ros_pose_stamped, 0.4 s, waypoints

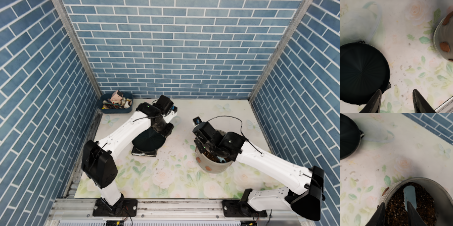R 264 -103 226, 66 8 -75, 40 -88 25, 32. L 318 72 205, 26 -26 -93, -61 -79 5, 46. Camera -130 62 889, 64 -1 -77, 0 -100 2
right_pose: {position: {x: 0.2640, y: -0.1033, z: 0.2256}, orientation: {x: 0.905, y: 0.238, z: 0.349, w: 0.049}}
right_gripper: {position: 0.0323}
left_pose: {position: {x: 0.3184, y: 0.0722, z: 0.2046}, orientation: {x: 0.931, y: -0.311, z: 0.169, w: 0.084}}
left_gripper: {position: 0.0460}

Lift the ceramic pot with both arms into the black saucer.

right_pose: {position: {x: 0.2638, y: -0.2556, z: 0.2173}, orientation: {x: 0.934, y: -0.047, z: 0.354, w: 0.008}}
right_gripper: {position: 0.0338}
left_pose: {position: {x: 0.2909, y: -0.0680, z: 0.2067}, orientation: {x: 0.976, y: -0.114, z: 0.178, w: 0.049}}
left_gripper: {position: 0.0456}
